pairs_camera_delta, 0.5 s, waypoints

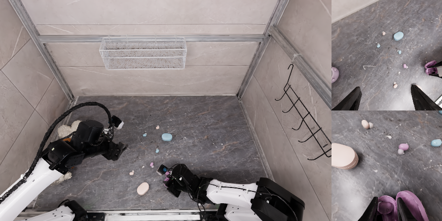R 6 329 838, -58 16 80, 51 -70 51, 29. L -194 129 721, 39 2 92, 82 44 -36, 75. Camera 891, 0 -64 -77

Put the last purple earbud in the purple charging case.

R: position x=-10 y=-23 z=-20 rotation rx=+0.1 ry=-0.3 rz=-0.4 grip=-4 | L: position x=+0 y=+0 z=+0 rotation rx=-0.2 ry=+0.5 rz=-0.2 grip=+1
